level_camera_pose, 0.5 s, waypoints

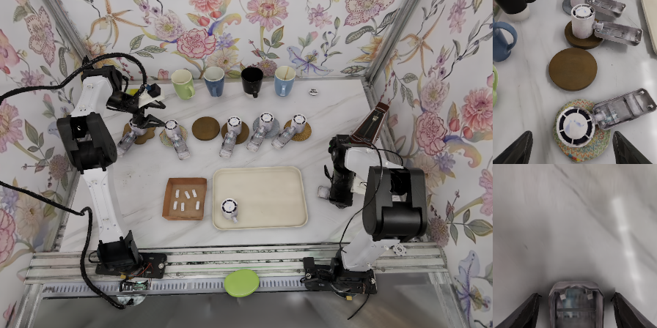R 320 864 375, 24 97 -8, -29 -1 -96, 69. L -292 763 638, 75 66 12, 13 3 -99, 71. Camera 878, 0 87 50, 100 0 0
R580716344524597492471499404069 L427691409575566512513503401071

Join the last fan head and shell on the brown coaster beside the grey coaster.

R580716344524597492471499404066 L427690409575566512513504401072
